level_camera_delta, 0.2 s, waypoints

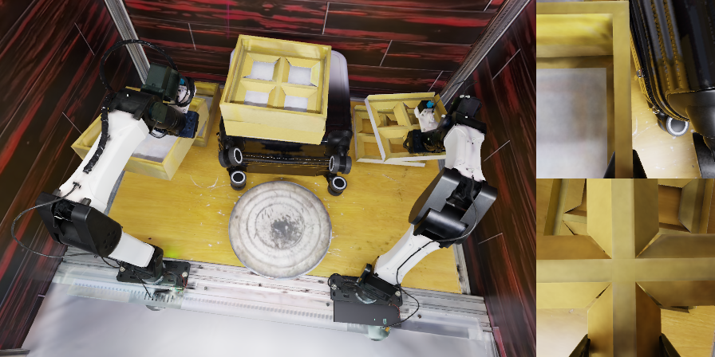R 459 760 518, -4 89 46, 100 1 6, 46. L -203 663 500, 19 87 45, 96 -7 -25, 8. Camera 914, 1 89 46, 100 -1 0

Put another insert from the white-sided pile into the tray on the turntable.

R499486487503497502494 L500457476520512505492
